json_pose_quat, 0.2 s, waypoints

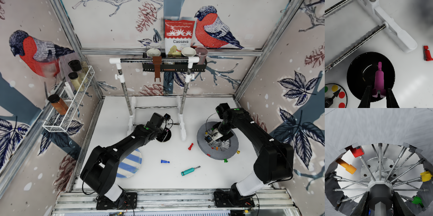R 297 -261 131, 2 0 -100, 86 51 2, 32. L 338 66 126, 44 -38 -81, -62 -78 3, 18. Camera -93 87 894, 63 -2 -77, -1 -100 1
{"right": {"position": [0.297, -0.261, 0.131], "rotation": [0.007, 0.495, 0.869, 0.006], "gripper": 0.032}, "left": {"position": [0.338, 0.066, 0.126], "rotation": [0.114, 0.900, -0.310, 0.286], "gripper": 0.018}}

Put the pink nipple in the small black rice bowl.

{"right": {"position": [0.297, -0.260, 0.131], "rotation": [0.011, 0.498, 0.867, 0.000], "gripper": 0.000}, "left": {"position": [0.342, 0.080, 0.115], "rotation": [0.077, 0.923, -0.281, 0.251], "gripper": 0.000}}
